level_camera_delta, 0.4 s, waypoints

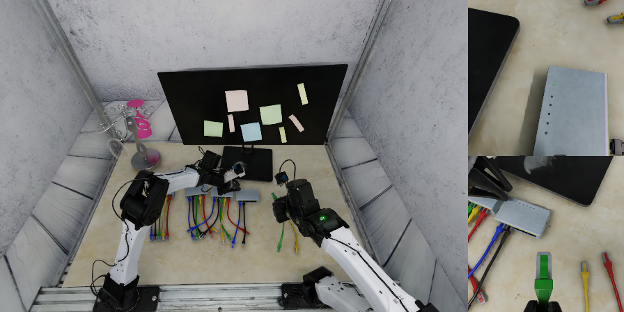R 152 690 403, -25 70 67, 93 -1 36, 6. L 10 821 558, 77 63 11, 16 -1 -99, 14. Camera 877, 0 74 67, 100 1 0

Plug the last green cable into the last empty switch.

R437496467504522501494 L500500500500500500501
